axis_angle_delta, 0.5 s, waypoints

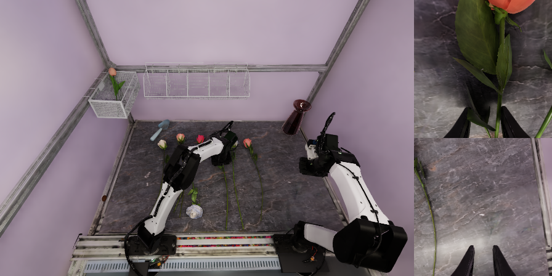R 260 -362 173, 40 -8 -91, -18 -98 1, 24. L 394 -2 24, 23 -4 -97, 12 -99 7, 35. Camera -154 86 866, 66 -2 -75, -1 -100 1

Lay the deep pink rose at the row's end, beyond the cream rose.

right position: 0.0 0.0 0.0; rotation: 0.07 0.94 0.35 0.1; gripper: 2.4
left position: 1.5 5.9 8.4; rotation: -0.05 -0.06 -1.00 9.7; gripper: 3.6
